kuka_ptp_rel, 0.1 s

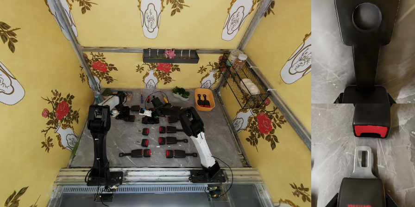R joints 34 138 101 -26 -35 -43, 402 76 17, 0 68 -74, 100 -5 -5, 51. L joints -6 130 99 -59 14 -89, 425 223 20, -3 -24 -97, 99 -13 0, 48. Camera -137 26 899, 63 -3 -78, -3 -100 1

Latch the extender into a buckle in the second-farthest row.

R: PTP_REL {A1 0.06, A2 0.06, A3 0.03, A4 0.02, A5 0.25, A6 0.14}
R: GRIP(29.9)
L: PTP_REL {A1 0.01, A2 0.29, A3 0.44, A4 -0.35, A5 0.03, A6 -0.07}
L: GRIP(29.9)
